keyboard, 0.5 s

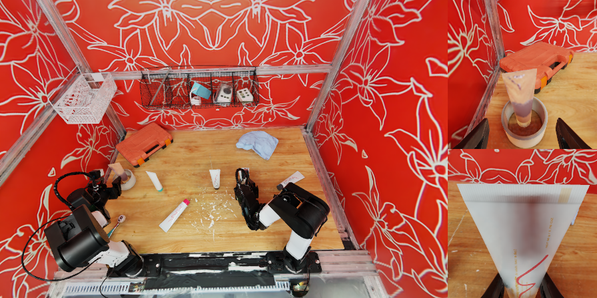R 74 809 477, -2 32 95, 100 -8 5, 38. L -525 752 459, -8 26 96, 100 5 7, 70. Camera 888, -2 77 64, 100 3 0

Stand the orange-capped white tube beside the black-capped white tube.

R> d1 f10 x38
